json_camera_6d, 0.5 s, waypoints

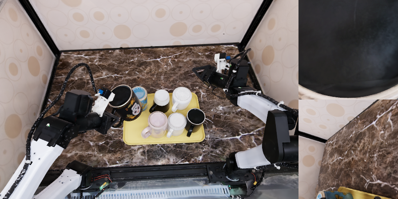R 216 -123 829, -67 -40 62, 54 31 78, 46. L -133 72 697, 55 0 84, 80 29 -53, 14. Camera 837, -2 -51 -86
{"right": {"position": [0.216, -0.123, 0.829], "rotation": [0.500, -0.866, -0.009, 0.545, 0.306, 0.781], "gripper": 0.046}, "left": {"position": [-0.133, 0.072, 0.697], "rotation": [0.242, -0.957, -0.158, 0.800, 0.289, -0.526], "gripper": 0.014}}

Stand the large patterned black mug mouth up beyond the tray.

{"right": {"position": [0.167, -0.175, 0.759], "rotation": [0.441, -0.811, 0.384, 0.110, 0.473, 0.874], "gripper": 0.046}, "left": {"position": [-0.073, -0.053, 0.661], "rotation": [-0.337, -0.941, 0.004, 0.563, -0.205, -0.801], "gripper": 0.000}}
